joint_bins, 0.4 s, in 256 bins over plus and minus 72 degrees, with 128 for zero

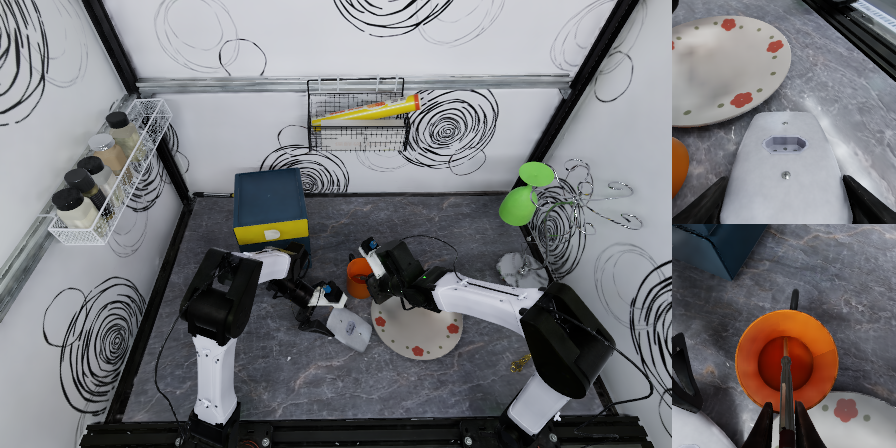R joints 39 98 59 -10 4 4, 348 -33 101, 54 35 -77, 55 -83 1, 17. L joints -20 118 68 -46 56 97, 265 64 53, -33 -76 -56, -92 39 1, 83. Camera -119 74 886, 64 -1 -77, -1 -100 1

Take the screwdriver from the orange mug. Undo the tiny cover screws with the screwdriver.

128 128 128 128 128 128 0 128 128 128 128 128 128 204
